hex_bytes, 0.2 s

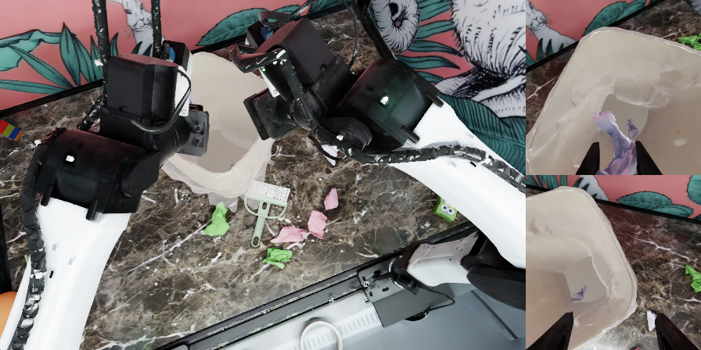R 18 450 264, -33 78 53, 84 -2 54, 74. L -122 461 235, 10 78 62, 99 1 -16, 29. Camera 750, 0 96 28, 100 0 0

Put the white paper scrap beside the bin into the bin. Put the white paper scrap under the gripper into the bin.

7249147C47EA81C8263E87E984A8FA7A07B186DB8D
